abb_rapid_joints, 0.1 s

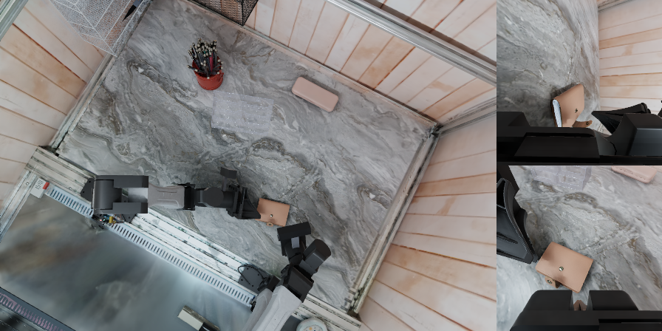R joints -12 45 22 -36 -34 -42, 185 -272 46, 53 46 -71, 64 -77 -1, 0. L joints -61 116 44 50 4 -77, 185 -150 46, 38 -85 -37, -3 -41 91, 49. Camera 188 -124 1182, 12 6 -99, 47 -88 0
T_ROB_R: MoveAbsJ [-12.1,45.4,22.0,-35.9,-33.8,-42.2], vmax, fine, tool0;
T_ROB_R: g_MoveTo 0.0;
T_ROB_L: MoveAbsJ [-61.4,115.6,44.1,49.6,4.1,-77.2], vmax, fine, tool0;
T_ROB_L: g_MoveTo 49.4;

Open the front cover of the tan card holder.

T_ROB_L: MoveAbsJ [-61.6,116.9,44.8,48.8,3.8,-77.3], vmax, fine, tool0;
T_ROB_L: g_MoveTo 50.3;
